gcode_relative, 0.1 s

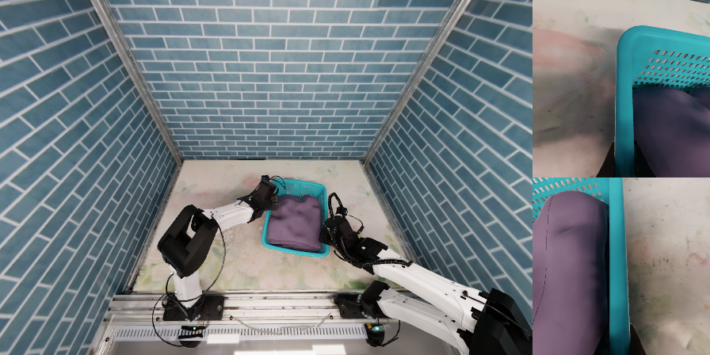R 252 -193 92, 66 5 -75, -20 -95 -25, 13. L 403 25 88, 62 -32 -72, -17 -95 27, 13. Camera -56 60 799, 64 -1 -77, -1 -100 1

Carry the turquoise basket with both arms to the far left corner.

T1 G91 G1 X1.8 Y1.3 Z12.5 A0.0 B-0.2 C0.0 S0.0
T2 G91 G1 X1.1 Y2.5 Z12.7 A-0.1 B-0.2 C0.1 S0.0
